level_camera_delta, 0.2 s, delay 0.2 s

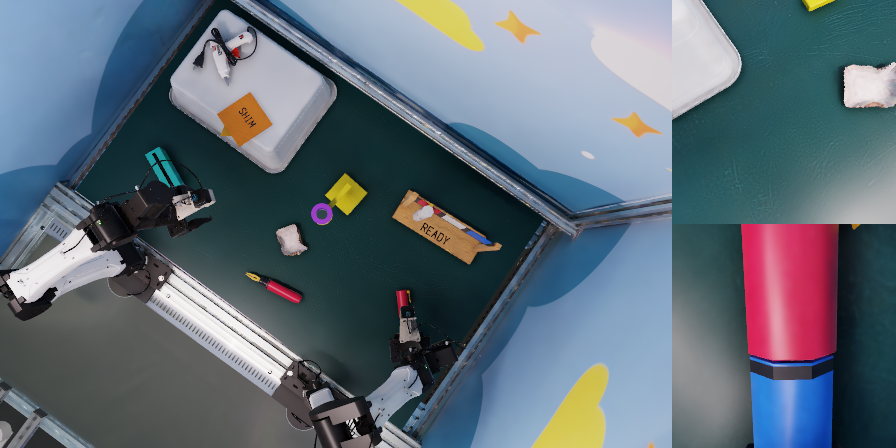R 191 1456 -200, -1 96 27, 100 -1 8, 26. L -314 1244 128, 60 77 19, 34 -3 -94, 57. Camera 1471, 0 100 7, 100 0 0

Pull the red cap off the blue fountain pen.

R458450523513481505474 L579510444456489487501
